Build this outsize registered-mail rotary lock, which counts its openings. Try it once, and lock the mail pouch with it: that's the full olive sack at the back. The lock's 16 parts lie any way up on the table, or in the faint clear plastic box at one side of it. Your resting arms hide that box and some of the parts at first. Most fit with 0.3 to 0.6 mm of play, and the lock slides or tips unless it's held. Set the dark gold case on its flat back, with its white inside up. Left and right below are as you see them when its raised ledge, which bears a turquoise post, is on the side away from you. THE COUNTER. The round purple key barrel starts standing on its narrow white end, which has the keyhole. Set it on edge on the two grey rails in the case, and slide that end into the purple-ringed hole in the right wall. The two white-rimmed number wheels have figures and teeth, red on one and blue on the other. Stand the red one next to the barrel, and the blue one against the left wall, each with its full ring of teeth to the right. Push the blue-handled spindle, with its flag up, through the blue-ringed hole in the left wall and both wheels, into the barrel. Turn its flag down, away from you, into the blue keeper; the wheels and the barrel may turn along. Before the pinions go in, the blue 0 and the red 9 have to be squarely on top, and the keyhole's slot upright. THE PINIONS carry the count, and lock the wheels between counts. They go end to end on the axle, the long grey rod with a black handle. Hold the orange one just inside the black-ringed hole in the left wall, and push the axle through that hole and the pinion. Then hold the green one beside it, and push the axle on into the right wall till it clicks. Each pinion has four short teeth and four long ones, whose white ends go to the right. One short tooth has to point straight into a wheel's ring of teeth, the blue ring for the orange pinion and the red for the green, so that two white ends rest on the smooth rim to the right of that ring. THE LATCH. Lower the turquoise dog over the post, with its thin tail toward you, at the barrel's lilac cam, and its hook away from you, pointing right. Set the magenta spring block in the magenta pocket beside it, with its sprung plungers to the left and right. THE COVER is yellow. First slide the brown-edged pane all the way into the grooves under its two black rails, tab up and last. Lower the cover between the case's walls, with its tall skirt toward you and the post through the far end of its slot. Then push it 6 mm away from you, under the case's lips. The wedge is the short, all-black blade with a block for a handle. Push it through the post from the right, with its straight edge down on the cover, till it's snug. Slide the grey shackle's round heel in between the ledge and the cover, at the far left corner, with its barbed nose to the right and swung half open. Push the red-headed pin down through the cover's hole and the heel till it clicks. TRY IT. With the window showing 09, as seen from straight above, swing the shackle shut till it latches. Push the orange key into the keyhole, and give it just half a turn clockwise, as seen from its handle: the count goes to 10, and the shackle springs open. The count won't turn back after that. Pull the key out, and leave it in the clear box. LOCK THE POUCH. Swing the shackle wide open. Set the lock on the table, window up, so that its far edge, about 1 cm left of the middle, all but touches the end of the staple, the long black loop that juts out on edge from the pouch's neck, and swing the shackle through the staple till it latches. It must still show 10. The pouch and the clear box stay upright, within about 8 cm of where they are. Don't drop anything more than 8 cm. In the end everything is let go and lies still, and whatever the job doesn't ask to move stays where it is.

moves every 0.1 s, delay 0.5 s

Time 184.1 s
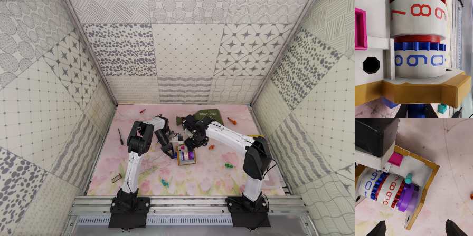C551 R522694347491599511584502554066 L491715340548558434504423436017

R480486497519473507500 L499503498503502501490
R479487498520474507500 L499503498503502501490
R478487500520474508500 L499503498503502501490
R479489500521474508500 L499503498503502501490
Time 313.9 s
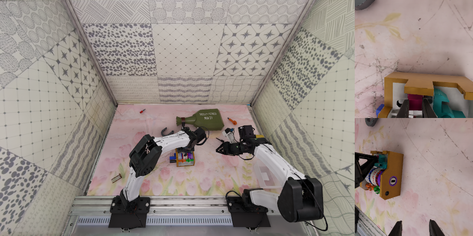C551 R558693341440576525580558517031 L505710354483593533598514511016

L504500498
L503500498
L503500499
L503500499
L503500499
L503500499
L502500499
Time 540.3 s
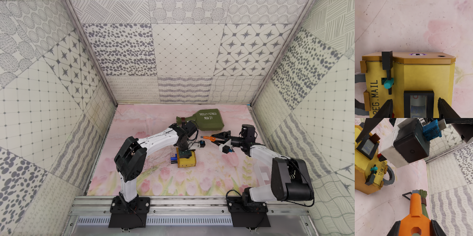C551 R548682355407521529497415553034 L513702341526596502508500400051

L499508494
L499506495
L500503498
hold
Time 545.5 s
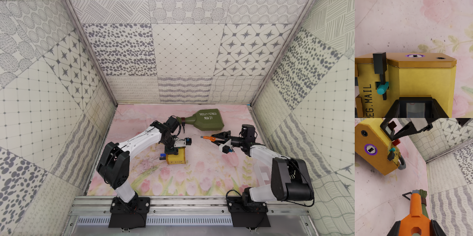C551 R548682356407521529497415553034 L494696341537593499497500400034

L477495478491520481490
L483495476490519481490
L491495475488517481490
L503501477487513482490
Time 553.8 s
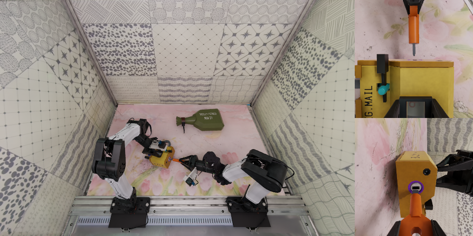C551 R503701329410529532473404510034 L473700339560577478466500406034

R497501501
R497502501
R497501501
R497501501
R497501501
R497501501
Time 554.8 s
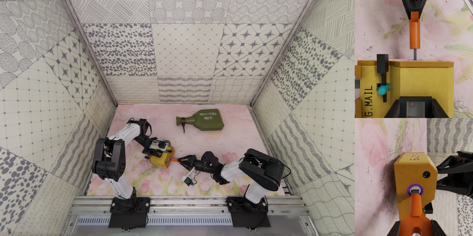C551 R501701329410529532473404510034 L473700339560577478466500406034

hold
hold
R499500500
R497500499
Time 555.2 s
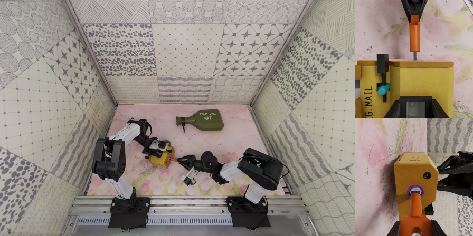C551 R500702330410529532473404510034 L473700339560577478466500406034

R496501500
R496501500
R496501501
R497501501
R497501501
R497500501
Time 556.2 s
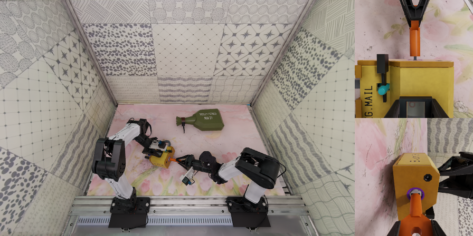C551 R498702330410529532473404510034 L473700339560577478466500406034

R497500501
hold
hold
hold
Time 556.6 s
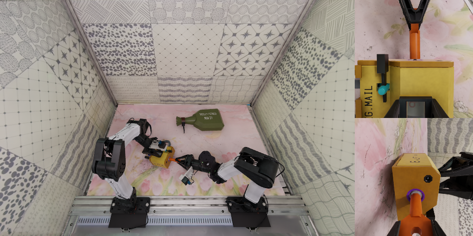C551 R497703330410529532473404510034 L473700339560577478466500406034

hold
hold
hold
hold
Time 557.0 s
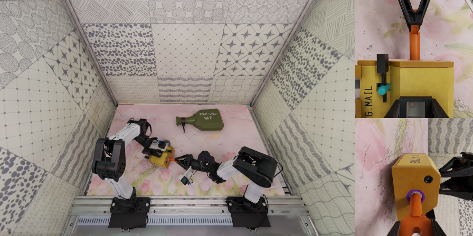C551 R497703331410529532473404510034 L473701339559578479466500406034

R500500499494502503490
R501501498488505507490
R501501499482507509490
R501500499478508510490
R503500498476508510490 L502499499
R503500498474508511490 L502499499
R503500498474508511490 L502499499
R503500498473508511490 L502499499
R503500499473508511490 L502499499
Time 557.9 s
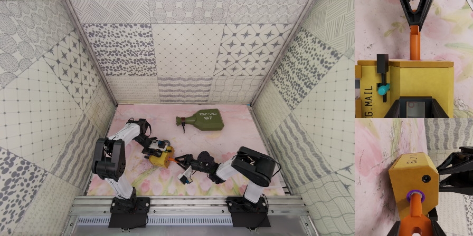C551 R496703331410528533479405525034 L472701339559578479466500406034

R503500499473508511490 L502499499
R503500499473508511490 L502499499
R503500499473508511490 L502499499
R503500499473508511490 L502499499
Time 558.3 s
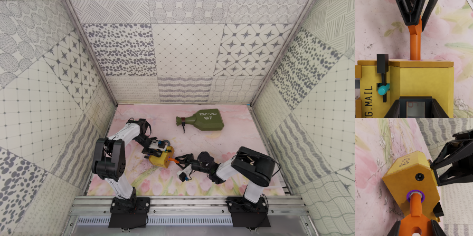C551 R496703331410528533491413548034 L472701339559578479466500406034

R503500499473508511490 L502499499
R503500499473508511490 L502499499
R503500499472508511490 L502500499
R503500499472508511490
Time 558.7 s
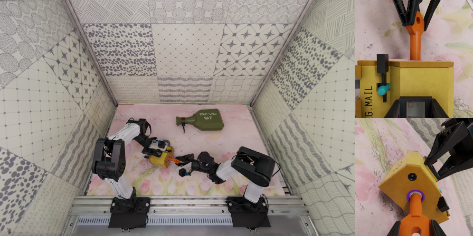C551 R496703331410528533503428569034 L472701339559578479466500406034

R503500499472508511490
R503500499473508511490
R503500500473508511490
R503500500473508511490
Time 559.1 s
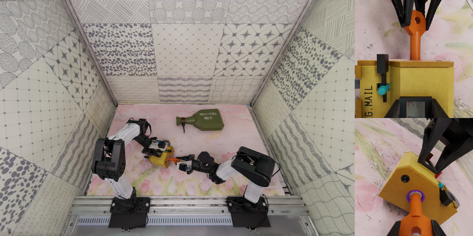C551 R496703331410528533515449584034 L472701339559578479466500406034

R503500500472508511490
R503500500472508511490
R503500500472508512490
R503499500473508512490
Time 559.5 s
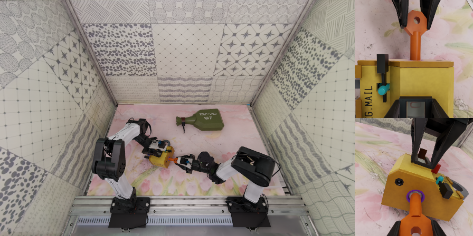C551 R496704331410528533526474593034 L472701339559578479466500406034

R503499500473508511490
R503499500473508511490
R503499500473508511490
R503499500473508511490
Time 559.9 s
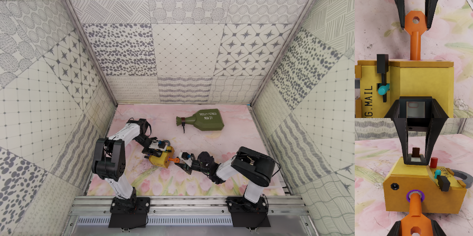C551 R496704331410528533535501594034 L472701339559578479466500406034

R503499501473508511490
R503499501473508511490
R503499501473508511490
R503499501473508511490
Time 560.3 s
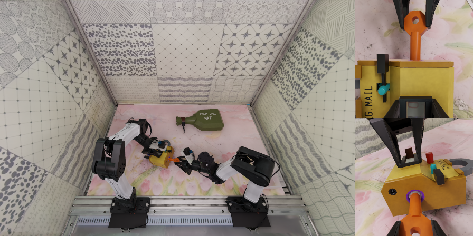C551 R496704331410528533541529587034 L472701339559578479466500406034

R503499501473508512490
R503499500473508512490
R502499500473507512490
R503499500473507511490
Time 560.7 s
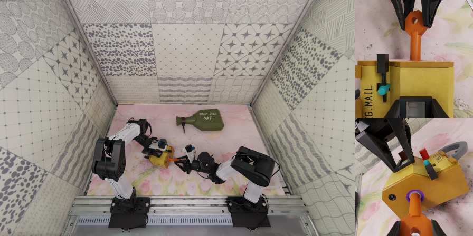C551 R496704330410528533544553572034 L472701339559578479466500406034

R503499501473508511490
R502499500473507511490
R502499500474507511490
R502499500474507511490
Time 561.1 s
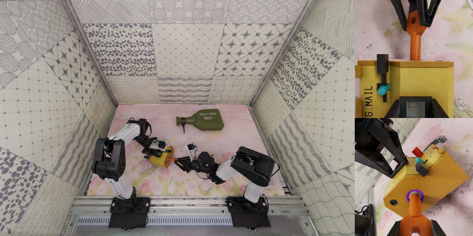C551 R496704330410528533542574552034 L472701339559578479466500406034

R502499500473507511490
R502498500473507511490
R502498500474507511490
R502498500474507511490
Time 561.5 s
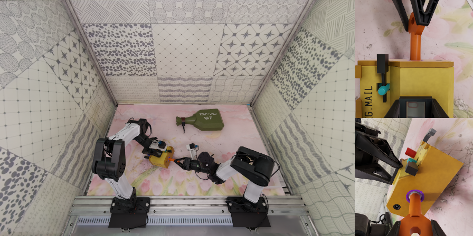C551 R496704330410528533538588527034 L472701339558578479466500406034

R502499500474507511490
R502499500482505508490 L501499500
R502498500489503506490 L501499500
R502498500499501502490 L501499500
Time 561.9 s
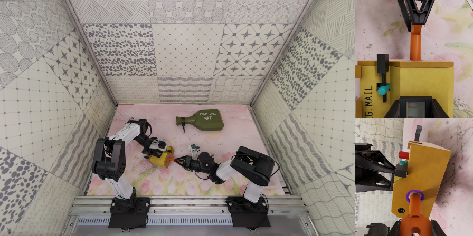C551 R496704330410528533530595500033 L472701339558578479466500406034

R503498500506499500490
R506498500507499499490 L502499500
R509497499506499499490 L501499500
R512496497505499500490 L501499500
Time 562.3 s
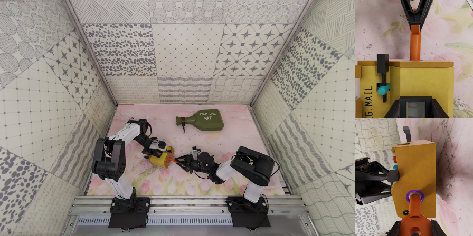C551 R496704330410528533522595478034 L472701339558578479466500406034

R514496495504499500490
R515495495504499500490
R516495495503499499490
R518495494503499499490
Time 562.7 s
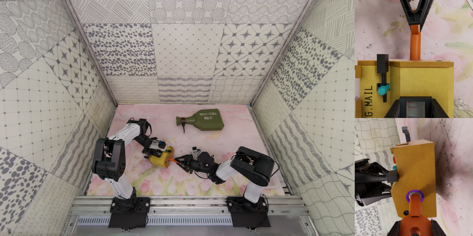C551 R496704330410528533522595479034 L472701339558578479466500406034

R518496494503498499490
R517496494503498499490
R513498495503498499490
R513498495503499498490
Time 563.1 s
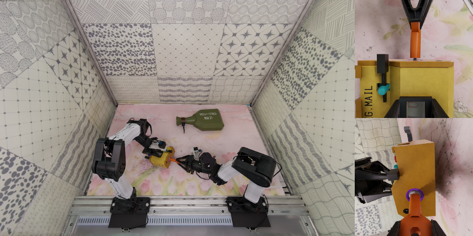C551 R499703329410527533521596480034 L473700339560577478466500406034

R514500494502499498490
R516501494502499498490
R516502495501499497490
R514504495501499497490
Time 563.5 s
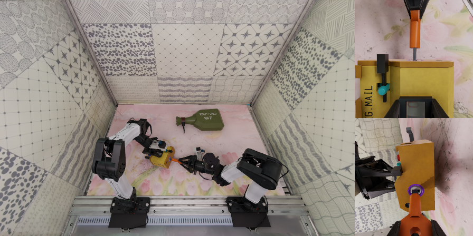C551 R502701328409526533520596481034 L473700339560577478466500406034

R511504496501499497490
R509506496501499497490
R509507497501499497490
R508506497501499497490
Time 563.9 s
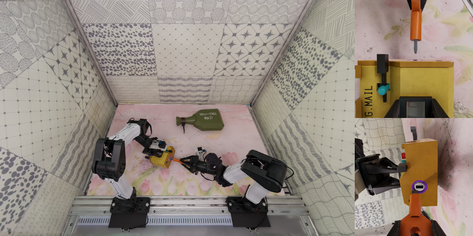C551 R504700327409525533520596482034 L473700339560577478466500406034

R508506497501499497490
R506504497
R504502498
R502501499
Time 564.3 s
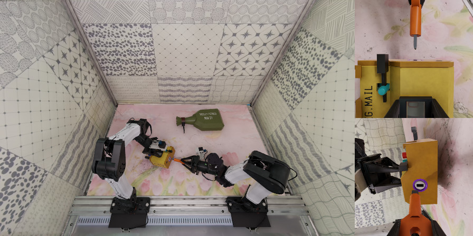C551 R505699327409525533519596482034 L473700339560577478466500406034

hold
hold
hold
R505496499504504494490
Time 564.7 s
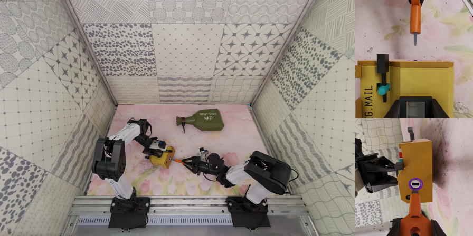C551 R507700326409526533522596483034 L473700339560577478466500406034

R511493499508507489490
R521491499512510484490
R529499500512513479490
R539511501509514474490
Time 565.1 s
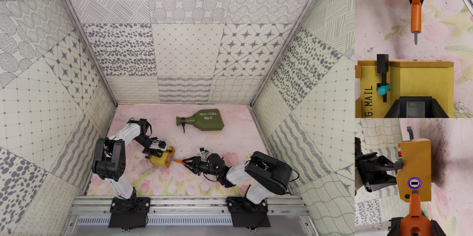C551 R507701326409527532522596483034 L473700339560577478466500406034

R545516502507515471490
R550518502506514469490
R553519501504513468490
R541519501502510473490
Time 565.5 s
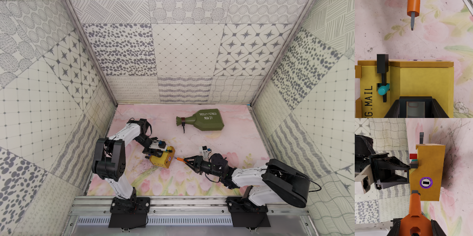C551 R511692325413527542527596494034 L473700339560577478466500406034

R541514501501509474490
R543508501502509475490
R540502501502508479490
R543498503502508479490
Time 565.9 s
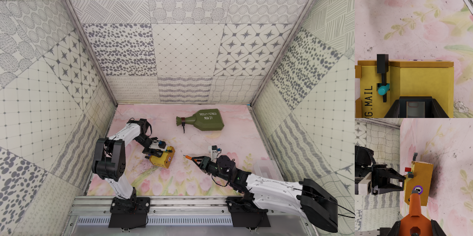C551 R524691325426538555546589499034 L473700339560577478466500406034

R547500504500508476490
R543501503500507477490
R545500504499505477490
R546500507498504476490
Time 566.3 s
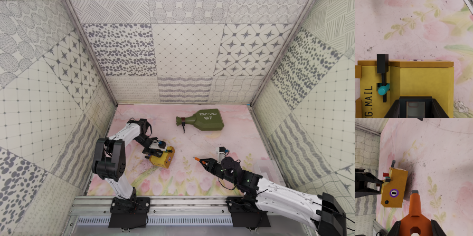C551 R535691324438550561562579499034 L473700339560577478466500406034

R542498508498503478490
R538495508497500480490
R536496509495498481490
R537495513494498481490
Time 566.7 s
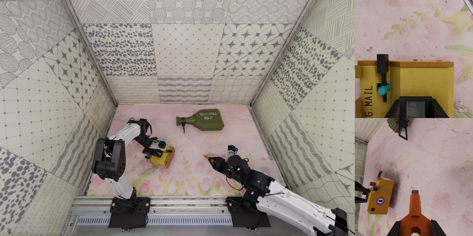C551 R547690326452558566575566496034 L473700339560577478466500406034

R536495511493496482490
R536495508493494484490
R538494507493494485490
R523495503495493490490
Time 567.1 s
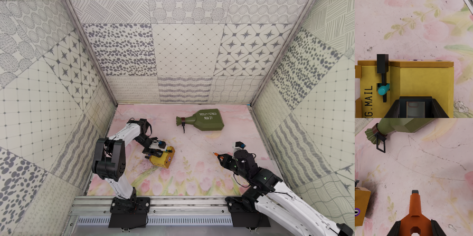C551 R562688331470567568586550488034 L473700339560577478466500406034

R521495501495491491490
R525495500494492491490
R537493501493494490490
R525493501495494493490
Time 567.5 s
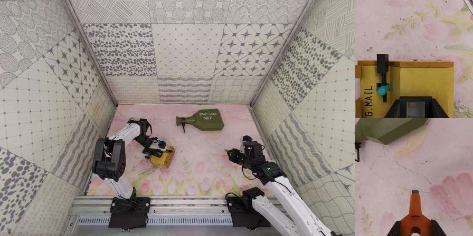C551 R577687336485575564592534482034 L473700339560577478466500406034

R523495497494492494490
R525495494493492494490
R536493493492494493490
R524493495495494494490
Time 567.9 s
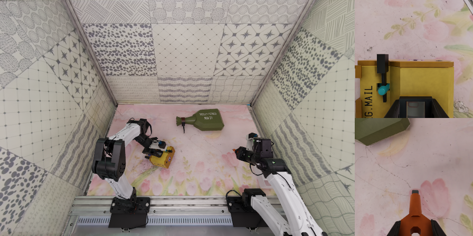C551 R588686337492580560595524482034 L473700339560577478466500406034

R521495491493492495490
R524496487492492496490
R535493486491494495490
R523495490493494497490
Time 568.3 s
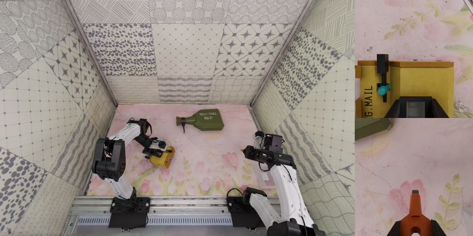C551 R599685336497584555597516481034 L473700339560577478466500406034

R519497486492491497490
R519497483490491498490
R524496481490493498490
R520496484491493499490
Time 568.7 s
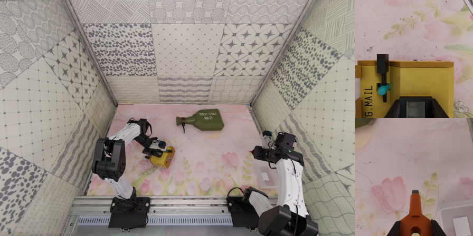C551 R611684333502587548598508482034 L473700339560577478466500406034

R513499484490492500490
R510501485490493501490
R508502486490494502490
R506502487491495502490
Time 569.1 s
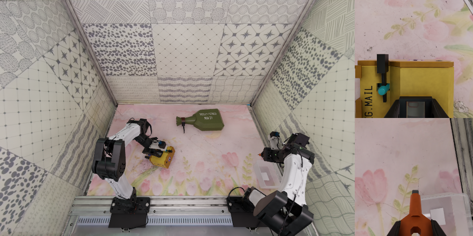C551 R620683329504591542599502486034 L473700339560577478466500406034

R505501489492496502490
R504500490492496502490
R504500490492497502490
R504501490492497502490
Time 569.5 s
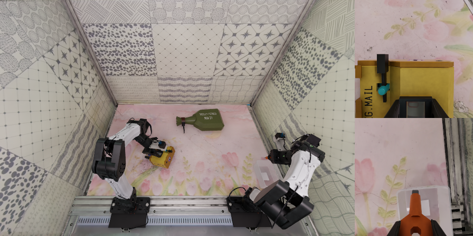C551 R625683325503593536600499492034 L473700339560577478466500406034

R503501490493498502490
R501501492494499502490
R499500494496500503490
R498500496496500503490
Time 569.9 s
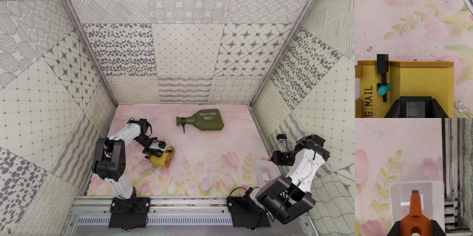C551 R628683323503595532600498496034 L473700339560577478466500406034

R498500497497501503490
R498500497497501503490
R498500497497501503490
R498500497497501503490
